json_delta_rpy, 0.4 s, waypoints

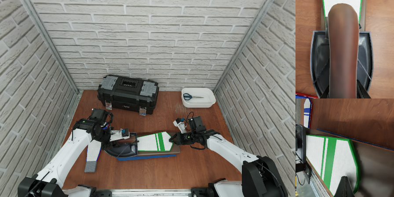R 261 -120 96, 16 71 -68, 24 -70 -67, 0. L 234 178 151, 5 -47 -88, -100 -8 -1, 27. Camera -44 44 864, 63 -4 -78, -3 -100 2

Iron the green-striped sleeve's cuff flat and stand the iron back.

{"right": {"position": {"x": -4.1, "y": -6.5, "z": -9.6}, "rotation": {"roll": -2.4, "pitch": 1.5, "yaw": -0.6}}, "left": {"position": {"x": -11.3, "y": 6.4, "z": -7.4}, "rotation": {"roll": 2.1, "pitch": 3.4, "yaw": 0.3}, "grip": 0.00}}
